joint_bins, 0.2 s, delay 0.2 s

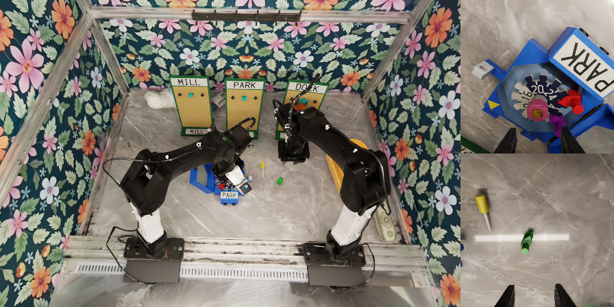R joints 27 102 85 -74 1 28, 291 -158 134, -2 -2 -100, -1 -100 2, 35. L joints -45 101 75 -56 2 98, 248 55 96, 6 -11 -99, -61 79 -12, 36. Camera -187 37 990, 51 2 -86, 3 -100 0

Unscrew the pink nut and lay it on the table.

128 128 128 128 128 128 96 128 136 139 119 124 140 100
